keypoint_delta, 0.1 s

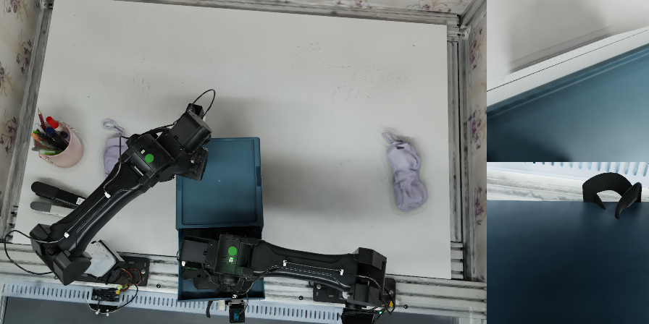R -14 1272 103, 2 100 0, -100 2 -3, 62. L -107 1219 329, 23 94 24, 94 -15 -31, 4. Camera 1455, 0 97 26, 100 0 0

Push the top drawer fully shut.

R500499500503500496494500496 L508518507487505492495502489
